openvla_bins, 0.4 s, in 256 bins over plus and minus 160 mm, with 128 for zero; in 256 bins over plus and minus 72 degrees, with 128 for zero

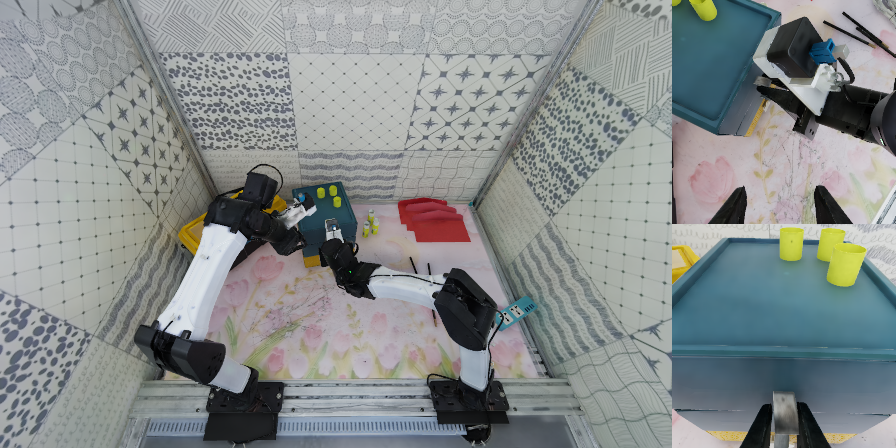R -17 51 882, -23 -47 85, 97 -20 15, 15. L -101 39 726, 45 25 86, 62 61 -50, 42. Camera 901, 0 -63 -77

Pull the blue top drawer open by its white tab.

139 153 107 128 128 128 0 128 128 128 128 128 128 123
